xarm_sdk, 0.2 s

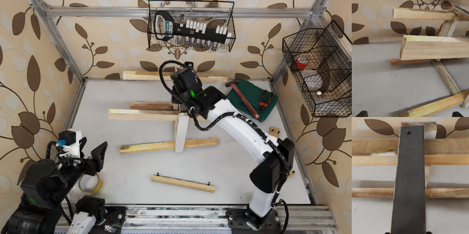R 420 -15 279, 76 18 -63, 9 -98 -17, 27. L 169 260 315, 93 -25 -28, -24 -97 7, 67. Camera -98 -1 873, 55 1 -83, 2 -100 0
right.set_servo_cartesian([420.0, -15.5, 278.5, -164.7, -49.6, -6.6])
right.set_gripper_position(248)
left.set_servo_cartesian([169.4, 260.0, 314.6, 165.9, -72.9, -0.2])
left.set_gripper_position(615)

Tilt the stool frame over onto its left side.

right.set_servo_cartesian([420.4, -0.9, 276.9, -168.2, -50.5, -8.9])
right.set_gripper_position(0)
left.set_servo_cartesian([169.4, 260.0, 314.6, 165.9, -72.8, -0.2])
left.set_gripper_position(623)
